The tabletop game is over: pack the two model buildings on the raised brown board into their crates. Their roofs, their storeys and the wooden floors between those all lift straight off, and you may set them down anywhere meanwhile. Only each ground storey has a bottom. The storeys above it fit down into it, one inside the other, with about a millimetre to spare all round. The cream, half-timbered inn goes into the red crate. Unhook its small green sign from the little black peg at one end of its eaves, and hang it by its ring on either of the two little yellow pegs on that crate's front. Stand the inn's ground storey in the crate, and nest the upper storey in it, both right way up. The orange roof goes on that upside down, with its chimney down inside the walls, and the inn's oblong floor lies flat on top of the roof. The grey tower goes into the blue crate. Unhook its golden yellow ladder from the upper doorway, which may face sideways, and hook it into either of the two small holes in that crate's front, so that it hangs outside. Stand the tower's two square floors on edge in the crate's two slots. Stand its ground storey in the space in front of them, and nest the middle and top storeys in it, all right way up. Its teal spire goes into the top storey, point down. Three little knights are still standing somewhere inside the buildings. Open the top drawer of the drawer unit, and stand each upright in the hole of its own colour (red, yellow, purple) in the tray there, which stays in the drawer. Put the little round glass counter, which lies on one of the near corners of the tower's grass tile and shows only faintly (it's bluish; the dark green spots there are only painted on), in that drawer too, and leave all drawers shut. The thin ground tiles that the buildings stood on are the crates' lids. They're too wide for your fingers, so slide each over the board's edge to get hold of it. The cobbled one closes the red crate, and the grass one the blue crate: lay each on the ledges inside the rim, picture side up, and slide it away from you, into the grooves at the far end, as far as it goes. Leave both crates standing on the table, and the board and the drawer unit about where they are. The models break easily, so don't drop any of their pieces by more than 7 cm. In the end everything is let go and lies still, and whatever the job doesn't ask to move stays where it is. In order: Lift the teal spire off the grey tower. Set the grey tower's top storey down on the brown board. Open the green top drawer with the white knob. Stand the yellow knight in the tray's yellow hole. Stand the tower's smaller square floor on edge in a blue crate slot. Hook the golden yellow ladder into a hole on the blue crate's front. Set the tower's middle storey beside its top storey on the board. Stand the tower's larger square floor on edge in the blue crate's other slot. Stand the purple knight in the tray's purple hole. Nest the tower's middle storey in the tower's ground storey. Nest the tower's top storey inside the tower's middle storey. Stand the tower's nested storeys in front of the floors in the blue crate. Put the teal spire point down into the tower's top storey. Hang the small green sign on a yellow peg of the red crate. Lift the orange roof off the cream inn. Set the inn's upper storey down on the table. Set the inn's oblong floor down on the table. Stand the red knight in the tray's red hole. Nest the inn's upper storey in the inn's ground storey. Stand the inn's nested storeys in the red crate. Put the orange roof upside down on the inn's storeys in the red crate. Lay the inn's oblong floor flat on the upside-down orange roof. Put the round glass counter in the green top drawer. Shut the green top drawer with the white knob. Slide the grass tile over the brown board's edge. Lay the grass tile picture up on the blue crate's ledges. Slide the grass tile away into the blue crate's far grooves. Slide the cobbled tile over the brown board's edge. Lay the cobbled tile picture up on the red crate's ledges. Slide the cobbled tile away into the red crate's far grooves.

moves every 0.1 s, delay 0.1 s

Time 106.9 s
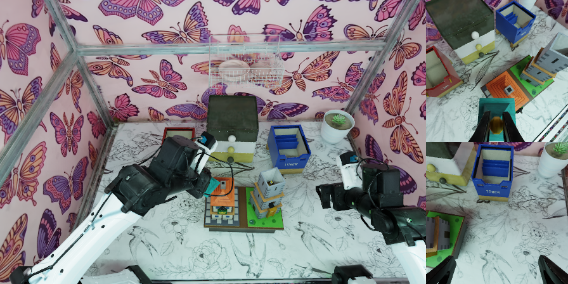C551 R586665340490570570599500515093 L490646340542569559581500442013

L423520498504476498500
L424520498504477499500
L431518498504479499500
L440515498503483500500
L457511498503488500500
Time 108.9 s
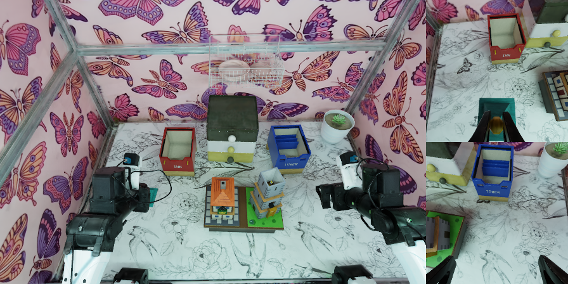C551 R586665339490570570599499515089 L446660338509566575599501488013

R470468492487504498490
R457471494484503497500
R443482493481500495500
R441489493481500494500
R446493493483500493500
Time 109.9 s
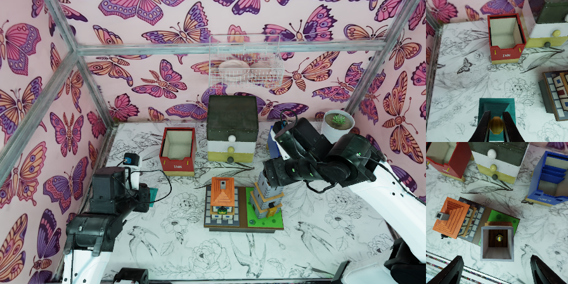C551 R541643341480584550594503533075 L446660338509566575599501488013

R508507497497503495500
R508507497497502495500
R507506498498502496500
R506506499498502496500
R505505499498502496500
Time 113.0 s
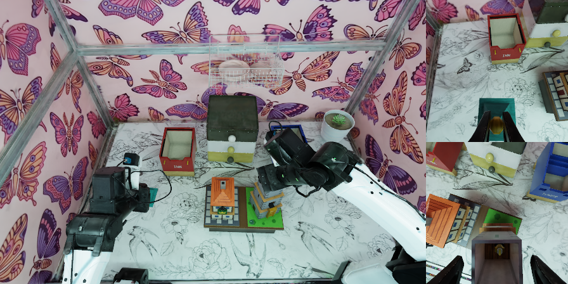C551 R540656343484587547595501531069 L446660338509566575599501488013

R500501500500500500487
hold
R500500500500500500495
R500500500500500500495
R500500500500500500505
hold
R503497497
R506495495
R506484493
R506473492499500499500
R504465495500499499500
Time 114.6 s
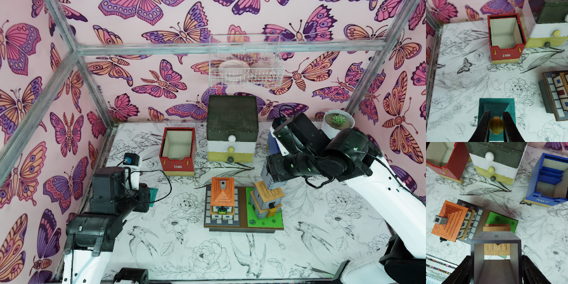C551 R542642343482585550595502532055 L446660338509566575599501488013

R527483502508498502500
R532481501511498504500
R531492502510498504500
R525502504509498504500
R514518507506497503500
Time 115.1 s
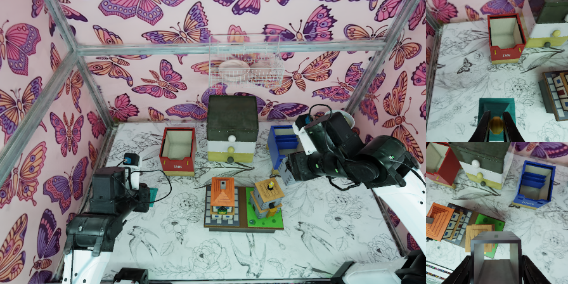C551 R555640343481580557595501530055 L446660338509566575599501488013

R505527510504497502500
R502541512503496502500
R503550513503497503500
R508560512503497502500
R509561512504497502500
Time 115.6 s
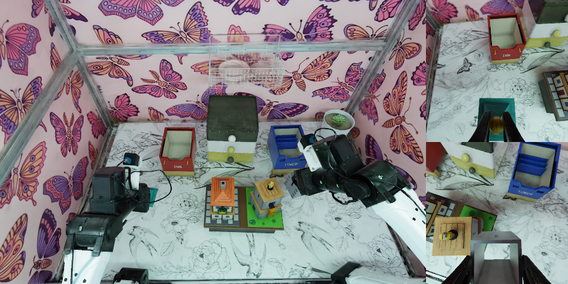C551 R563661343483583553595500530055 L446660338509566575599501488013

R508558513504497502500
R507555514504497502500
R506548515504498502500
R506544514504498502500
R504536513505498502500
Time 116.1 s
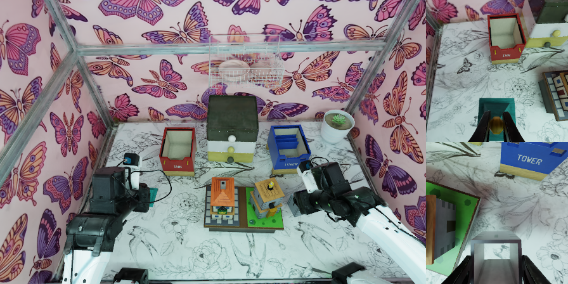C551 R571691342486587548596499529055 L446660338509566575599501488013

R503532513505498502500
R500526512504499502500
R498524511503499502500
R497519507502499501500
R497516504501499501500
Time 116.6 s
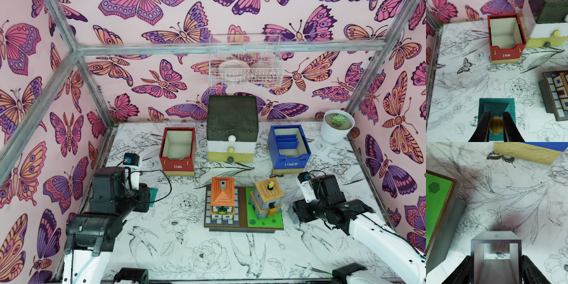C551 R574706342486587547596499529055 L446660338509566575599501488013

R497508504
R497502505
R497500505
R497500504
R497500503
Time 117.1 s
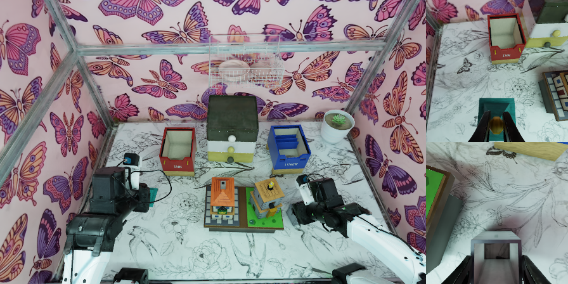C551 R574709343486586548596499529055 L446660338509566575599501488013

R498500503
R498500502
R498500502
hold
hold
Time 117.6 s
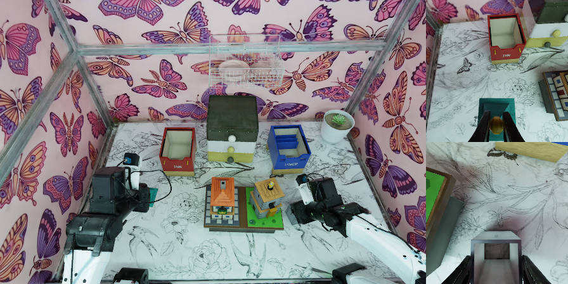C551 R573710343485586548595500530055 L446660338509566575599501488013

hold
hold
R500499500499500500516
R500500499499500500516
R500499500500500500511
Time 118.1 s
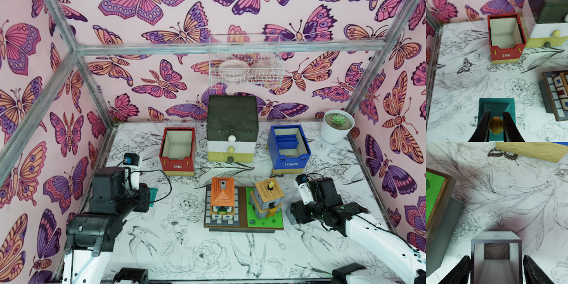C551 R573710343485587548595500530064 L446660338509566575599501488013

R500497500
R500497500
R500497500
R503486493498500499500
R505475486495501498500
R503461490496501499500
R501458494497502499500
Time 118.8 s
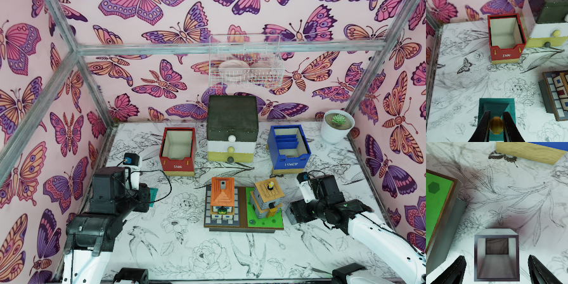C551 R573704343485587548595500530070 L446660338509566575599501488013

R495463503497503499500
R491468510497505499500
R483465522497507498500
R480461531498509498500
R472457541501511499478
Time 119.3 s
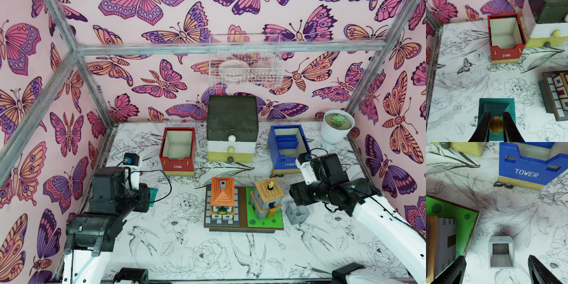C551 R568685350485585550596501528070 L446660338509566575599501488013

R467457546503514499478
R456469547505516499488
R449480547506518500500
R444495543505519499500
R443502543506520499500
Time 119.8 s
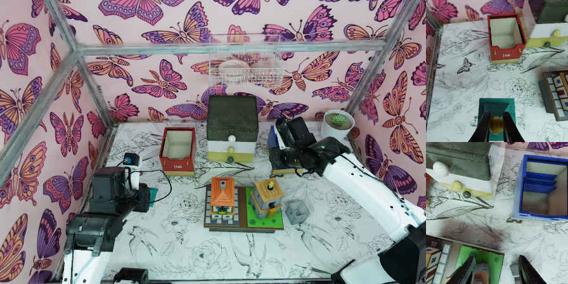C551 R548668370489581557598501518049 L446660338509566575599501488013

R442505541506520498500
R443506539506519498500
R452505535506516499500
R461507529506513499500
R477515525504510499500
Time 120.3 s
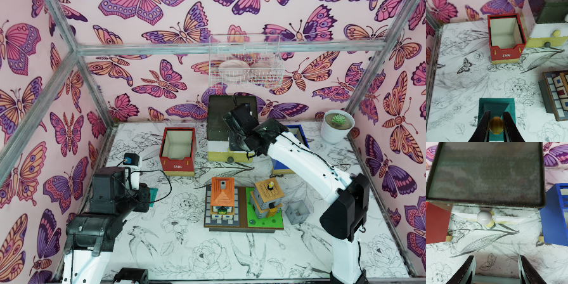C551 R520668388496576565600502503049 L446660338509566575599501488013

R485522525504508499500
R495529519501506497500
R500531515500505496500
R501521511501504497500
R501513507502503498500
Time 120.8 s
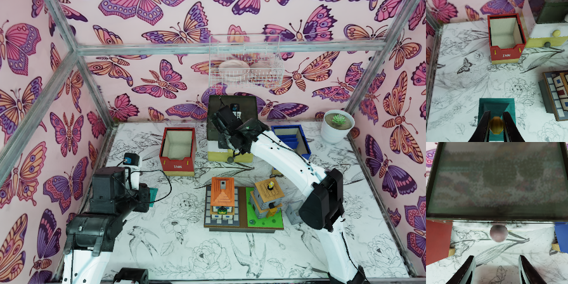C551 R514674394500576565600502498049 L446660338509566575599501488013

R502510506502503498500
R503512505501503498500
R504510504501503497500
R504511504500503497500
R504509503500503497500
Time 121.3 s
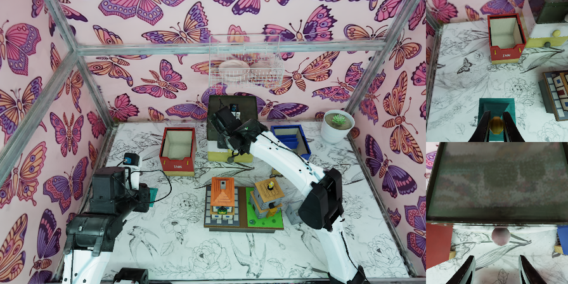C551 R514675395500575567600502498049 L446660338509566575599501488013

R503509503
R502507502
R501504501
hold
hold
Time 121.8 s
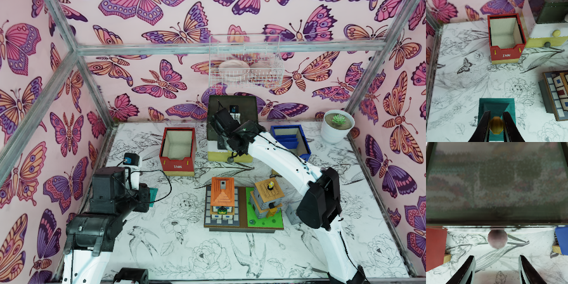C551 R514677396503574567600500495049 L446660338509566575599501488013

hold
R499505508501499501500
R499510515501498501500
R499515518
R499518517
R497515511499497500500
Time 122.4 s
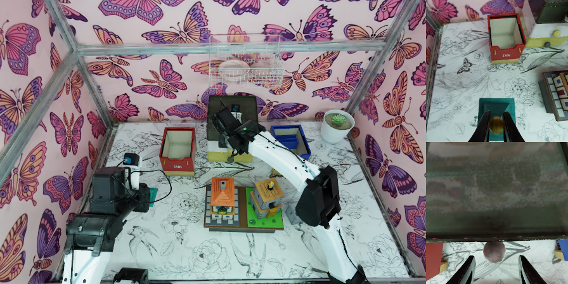C551 R516680400504574568600501493049 L446660338509566575599501488013

R495511506499497500500
R494505503499496501500
R494501501499496501500
R495499500499496501500
R495499500499497501500
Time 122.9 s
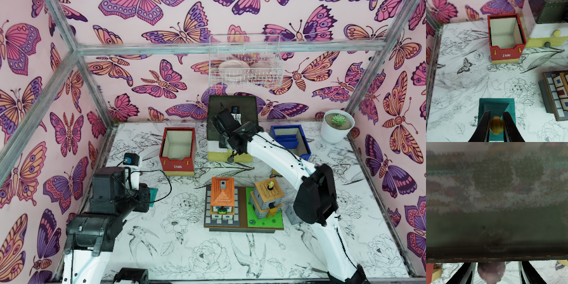C551 R516684402505574567600500493049 L446660338509566575599501488013

R495499499499497501500
R495498499500497501500
R496497500
R496496500
R498497500
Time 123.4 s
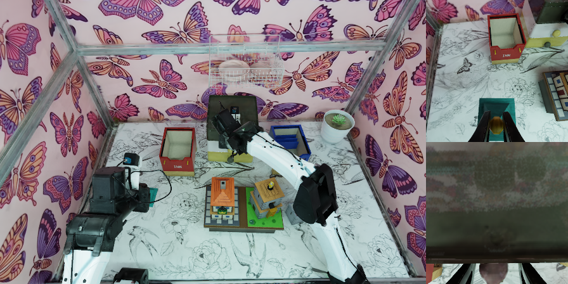C551 R516684402503575567600500495049 L446660338509566575599501488013

R499497500
R499497500
R500497499
R500497499
R500498499
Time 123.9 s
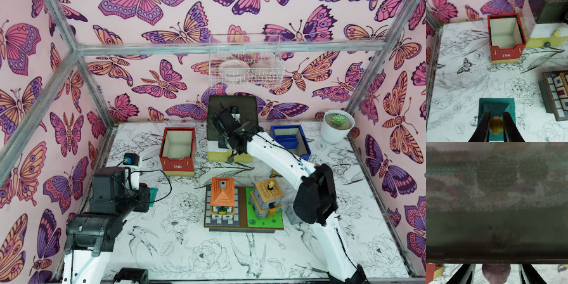C551 R515684402503574567600500496049 L446660338509566575599501488013

R500498499
R500498499
R501498499
R501498499
R501498500
R501498499
R501498500
R501498499
R501497500
R501498500
R501497500
R501497500
R500498499500500500477
R500497500500500500477
R501498500500500500488
R500498500
R500498500
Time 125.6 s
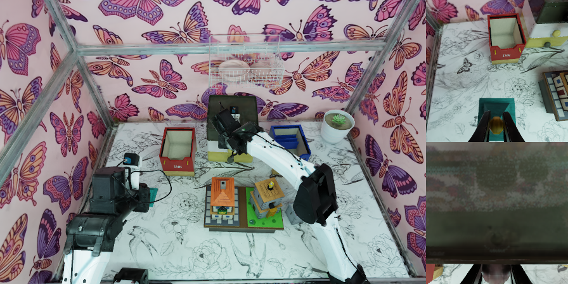C551 R515685402503575567600500496029 L446660338509566575599501488013

R500498499
R500498500500500501506
R500498500
R500500490497500500500
R499502480493500500500
R500503467489500500500
R502503457485501500500
R502503448483501500500
R502503443482502500500
R502502442482502500500
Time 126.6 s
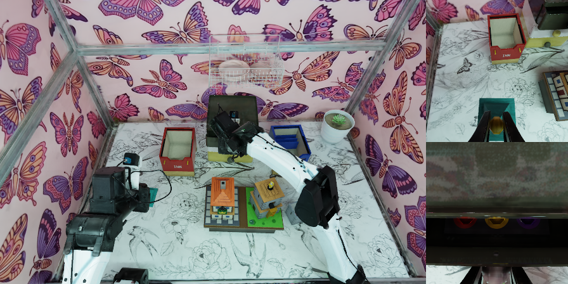C551 R515685392502582557600500496029 L446660338509566575599501488013

R502501442482502500500
R501500448484501501500
R501499452486501501500
R501497463490501501500
R500496471492500501500
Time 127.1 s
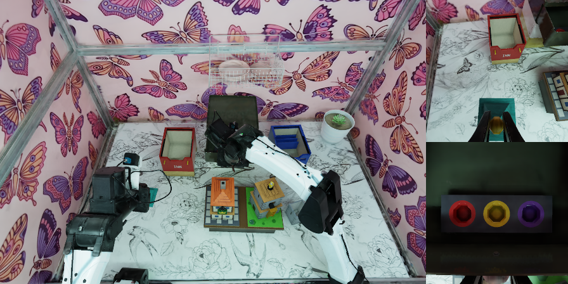C551 R514685375502591542600500496029 L446660338509566575599501488013

R500496481495501501500
R501496488497501501500
R501496491
R501496492
R501496493
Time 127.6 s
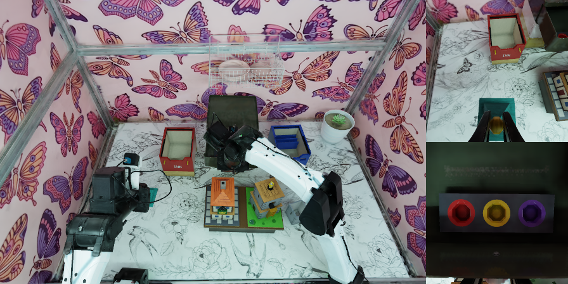C551 R514684371502593538600500497029 L446660338509566575599501488013

R501496493
R501496494
R501496496
R501496498
R501496500
R501497502
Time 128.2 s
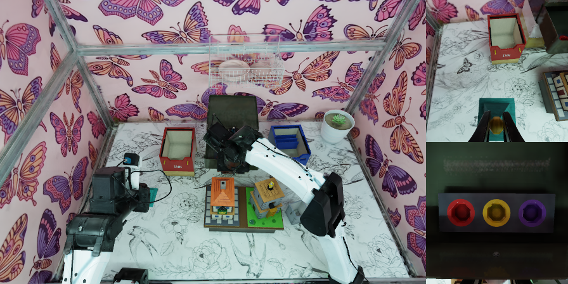C551 R514684369501593536600500497029 L446660338509566575599501488013

R501498503
R500498503
R500498503
R500498503
R500498503
R500498503
R500498503
R500498502
R500498502
R499498502
R499498502
R500498502
R500498502
R500498502
R499499502501500500514
R500499502501500500514
R499501500500498499509
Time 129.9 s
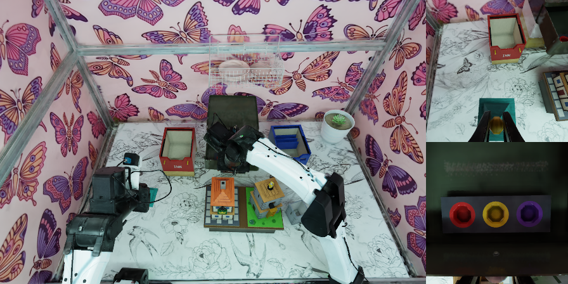C551 R514682369501592538600502494038 L446660338509566575599501488013

R498511499497496497500
R498519498495496496500
R498519498495496496500
R500506495496497495500
R503493491497498494500
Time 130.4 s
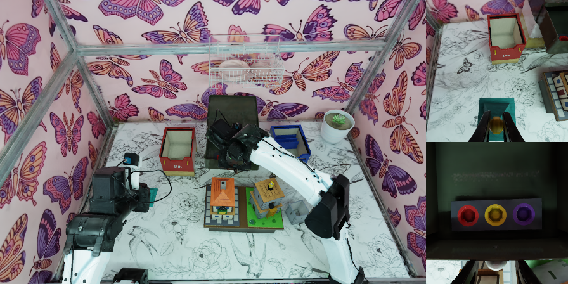C551 R514679369499591541600504494042 L446660338509566575599501488013

R502479496503498496500
R500471500509498497500
R502475497510495497500
R505477493509492498500
R511477486507488499500
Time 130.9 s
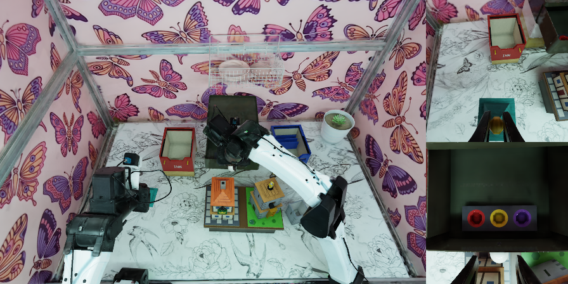C551 R513673370500589547600501497042 L446660338509566575599501488013

R515472482506484501500
R524466471505476501485
R531464462504469501485
R540462451503463501492
R546458446503460502500
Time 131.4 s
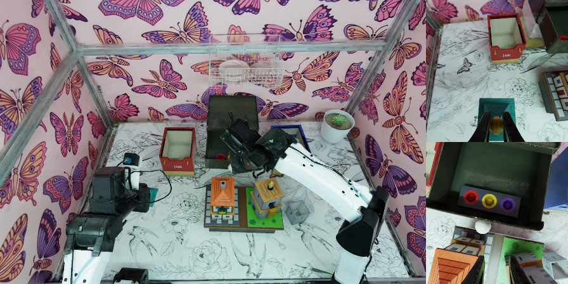C551 R523664360491586549598498521028 L446660338509566575599501488013

R542463451503464502500
R535471456502468502500
R524485466501473501500
R518495473500477500500
R509509483499482500500
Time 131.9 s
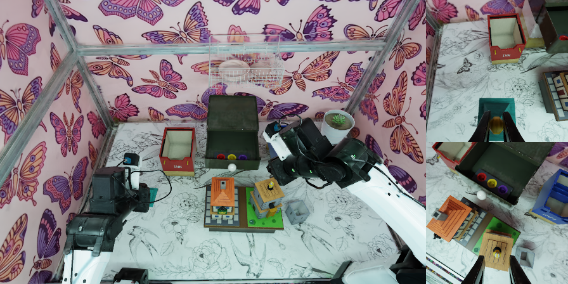C551 R541648345470581550585499553028 L446660338509566575599501488013

R503519490500487501500
R498526494498491501500
R496525497498495501500
R494512499499497503500
R495504499500498504500
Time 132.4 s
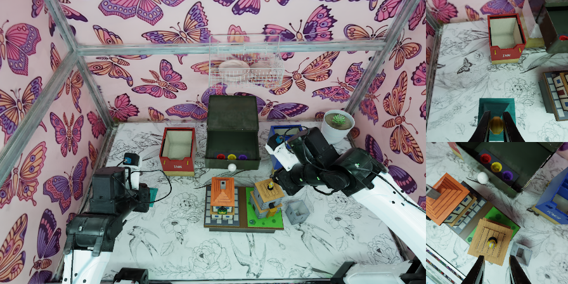C551 R544656342468584544579497561028 L446660338509566575599501488013

R496498498501498504500
R497498497500498504500
R498499496500498503500
R498499496499498503500
R498499497500498503500
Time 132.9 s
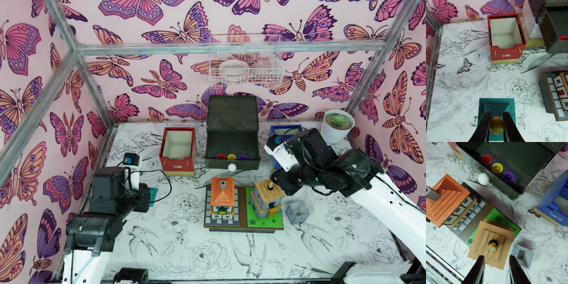C551 R543657343467583544579498562028 L446660338509566575599501488013

R498500498
R499501499
hold
hold
hold
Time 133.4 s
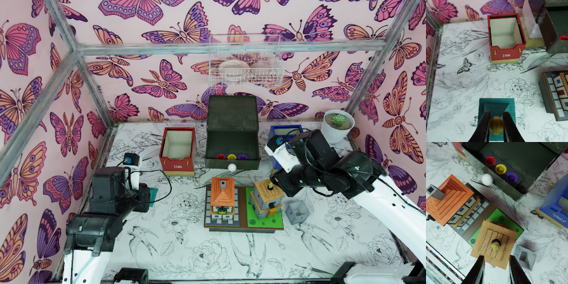C551 R543656342464582544578500563028 L446660338509566575599501488013

hold
R495508503501500500500
R491515506502499501500
R491520506
R492519506501500501500
R494513504501500501500
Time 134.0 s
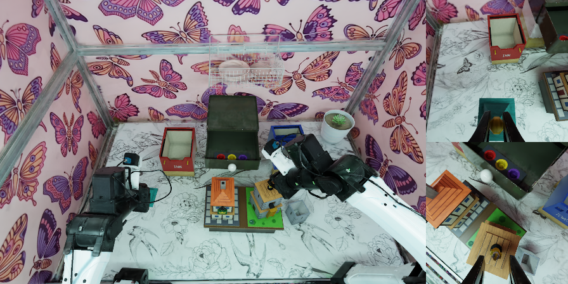C551 R542663343465583543578500563028 L446660338509566575599501488013

R496509503501500500500
R497504502
R498501501
hold
hold
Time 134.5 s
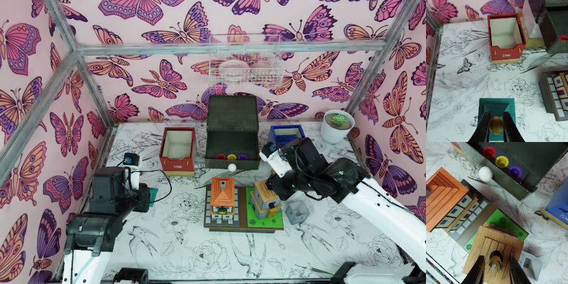C551 R541666344464583543578500563028 L446660338509566575599501488013

hold
hold
R499501499500500500473
R499501499500500500473
R499501499500500500487
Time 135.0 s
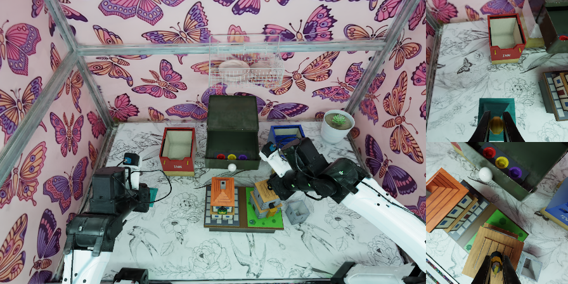C551 R541666344464583543578500563014 L446660338509566575599501488013

R500500499500500500487
R500501499500500500487
hold
hold
R502497497
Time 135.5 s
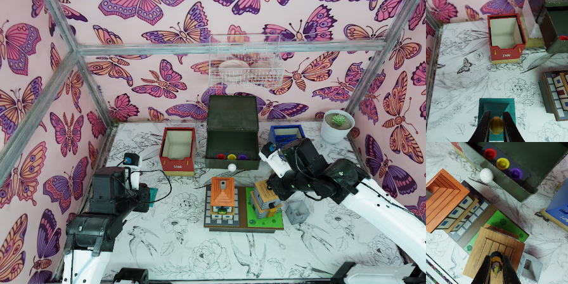C551 R540666344464582544577500563014 L446660338509566575599501488013

R503494496501500501490
R502489498
R501484500
R496485508501500501490
R491484516502501502490
R483490527502501502490
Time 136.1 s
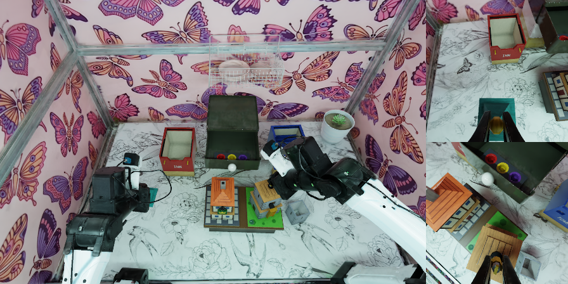C551 R540662344463581545577500564014 L446660338509566575599501488013

R478493535
R468490551503502502490
R460486563504502503490
R457485568505502503490
R459487568504502503490
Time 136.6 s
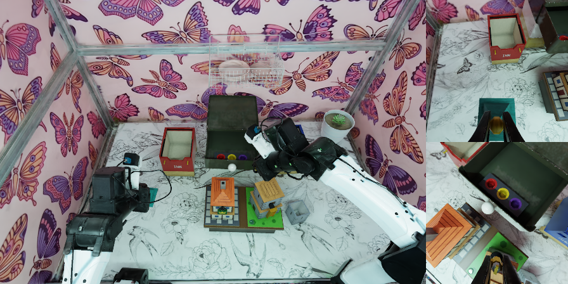C551 R528660359462581545577500564014 L446660338509566575599501488013

R468495558501502501490
R475501549498502499490
R487519534492502494490
R494533524488502490490
R504547511484502486490
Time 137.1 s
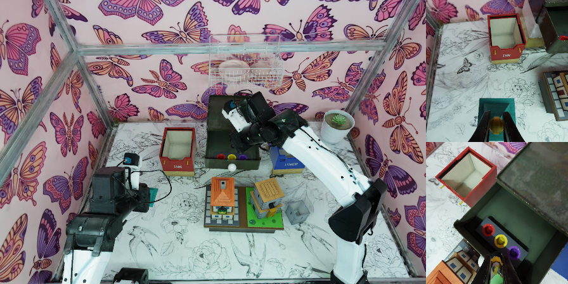C551 R514659380462580547578501562014 L446660338509566575599501488013

R510554501482502485490
R514548497484502487490
R513538497487502490490
R510521501493502494490
R508511504496502497490
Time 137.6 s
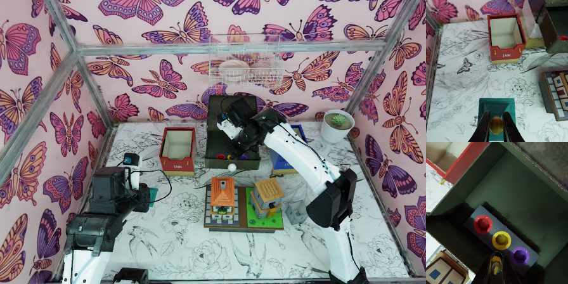C551 R514675379474591531578501562014 L446660338509566575599501488013

R507506505498502498490
R506505506
R506505506
R506505506
R505506505
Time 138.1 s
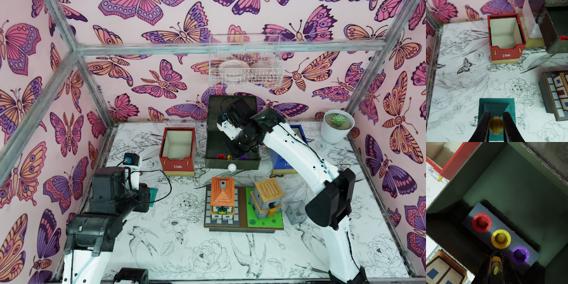C551 R515675379475592530578501562014 L446660338509566575599501488013

R503506503
R501504501
hold
hold
hold
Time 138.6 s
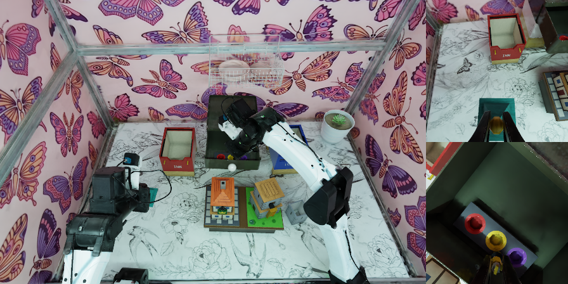C551 R516677380477593529579500561014 L446660338509566575599501488013

hold
R496501504502500502490
R492503509504500503490
R492506509504500503490
R493509507503500502490
R494509506
R494506506501500501490
R494505506
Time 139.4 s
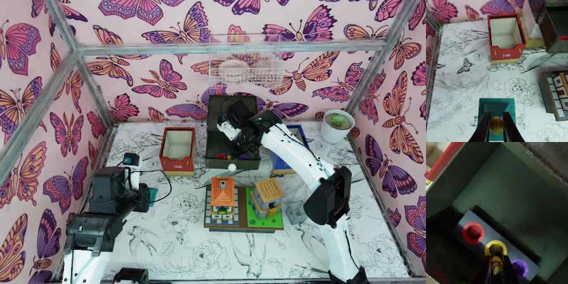C551 R514680383476592531579500561014 L446660338509566575599501488013

R494506506
R495505504
R497504502
R498503501
R498502500
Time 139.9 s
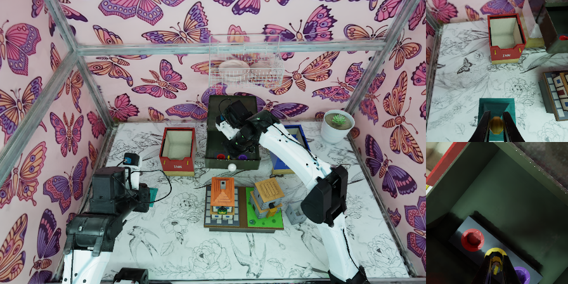C551 R513681384476592532579500561014 L446660338509566575599501488013

R498502500
R498502500
R498502500
R498502500
R499502501
R499502501
R499502500
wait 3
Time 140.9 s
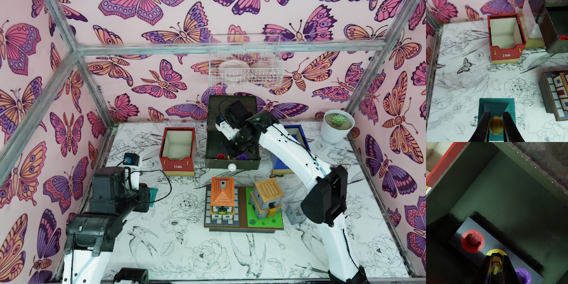C551 R513681385475591532579500561014 L446660338509566575599501488013

hold
R500500500500500500514
R500500500500500500509
R500500500500500500507
hold
hold
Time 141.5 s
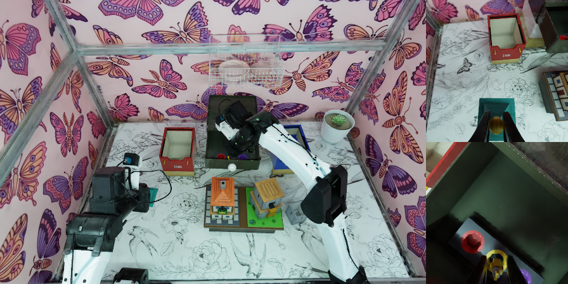C551 R513682385475591532579500561023 L446660338509566575599501488013

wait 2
R500486501502500502500
R499473502503500503500
R495461505510500508500
R492454506517500512500
R500465496517502511500
R505459492519504513500
